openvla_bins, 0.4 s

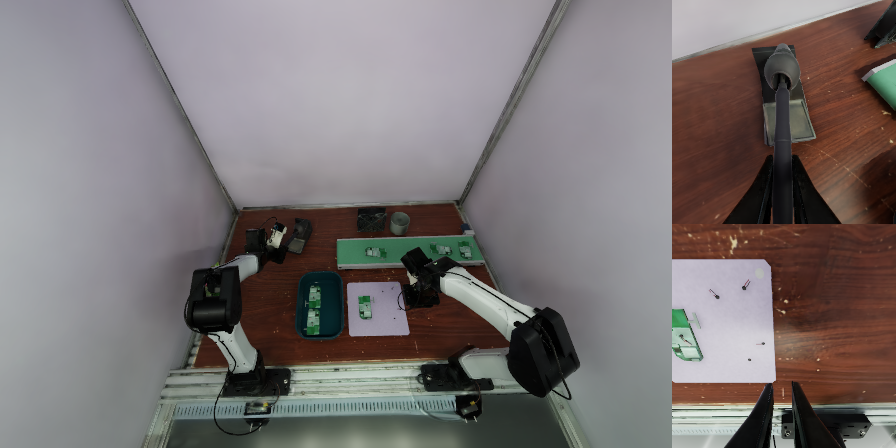R 267 270 819, 2 61 79, 100 -3 -1, 16. L -216 100 998, 32 -8 94, 91 29 -29, 16. Camera 898, -3 -64 -77

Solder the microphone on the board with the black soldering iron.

128 128 128 128 128 128 50 110 151 94 129 129 129 0
